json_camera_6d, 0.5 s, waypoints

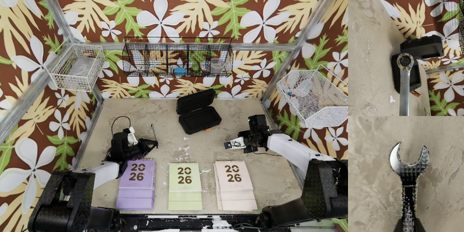R 341 141 813, -8 26 96, -18 -95 24, 14. L -93 135 763, 75 -20 63, 44 -56 -70, 11. Camera 795, 0 -63 -78
{"right": {"position": [0.341, 0.141, 0.813], "rotation": [-0.980, 0.159, -0.119, -0.184, -0.953, 0.242], "gripper": 0.014}, "left": {"position": [-0.093, 0.135, 0.763], "rotation": [-0.495, -0.802, 0.336, 0.441, -0.564, -0.698], "gripper": 0.011}}

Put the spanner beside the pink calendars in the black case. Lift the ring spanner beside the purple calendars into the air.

{"right": {"position": [0.212, 0.026, 0.883], "rotation": [-0.924, 0.274, -0.267, -0.325, -0.930, 0.172], "gripper": 0.000}, "left": {"position": [0.001, 0.087, 0.705], "rotation": [-0.235, -0.929, 0.288, 0.073, -0.312, -0.947], "gripper": 0.000}}
